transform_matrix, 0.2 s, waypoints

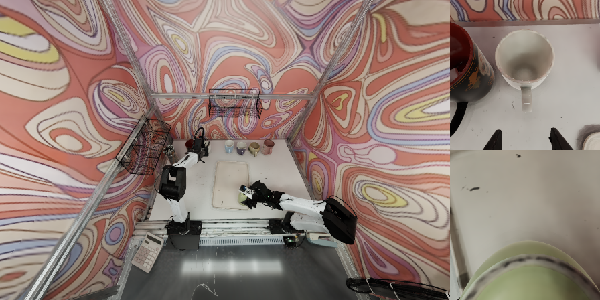R 168 -69 58, 28 57 -77, 90 -43 1, 80. L 503 230 136, 71 -1 -71, 0 -100 2, 45. Camera -121 71 903, 63 -1 -77, -1 -100 1
right matrix: 0.327 0.901 0.285 0.168 0.694 -0.433 0.575 -0.069 0.641 0.010 -0.767 0.058; gripper: 0.080
left matrix: 0.709 -0.001 0.706 0.503 0.011 -1.000 -0.012 0.230 0.706 0.017 -0.708 0.136; gripper: 0.045

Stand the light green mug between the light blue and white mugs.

right matrix: 0.336 0.898 0.284 0.172 0.666 -0.439 0.603 -0.066 0.666 -0.013 -0.746 0.100; gripper: 0.038
left matrix: 0.695 -0.018 0.719 0.467 0.121 -0.983 -0.141 0.216 0.709 0.185 -0.680 0.167; gripper: 0.046
